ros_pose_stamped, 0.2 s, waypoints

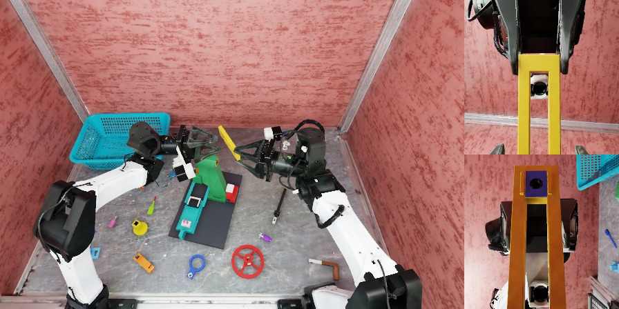R 311 -91 345, 33 93 -13, -2 -13 -99, 32. L 355 -21 337, -8 -99 12, -1 -12 -99, 44. Camera -123 -66 882, 63 -1 -78, 0 -100 1
right_pose: {position: {x: 0.3112, y: -0.0908, z: 0.3450}, orientation: {x: -0.743, y: 0.117, z: -0.120, w: 0.648}}
right_gripper: {position: 0.0320}
left_pose: {position: {x: 0.3554, y: -0.0214, z: 0.3365}, orientation: {x: -0.028, y: -0.662, z: 0.749, w: 0.029}}
left_gripper: {position: 0.0437}

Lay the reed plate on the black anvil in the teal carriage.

right_pose: {position: {x: 0.3203, y: -0.0954, z: 0.2971}, orientation: {x: -0.787, y: 0.148, z: -0.134, w: 0.584}}
right_gripper: {position: 0.0273}
left_pose: {position: {x: 0.3640, y: 0.0012, z: 0.3260}, orientation: {x: 0.054, y: -0.683, z: 0.724, w: 0.081}}
left_gripper: {position: 0.0432}
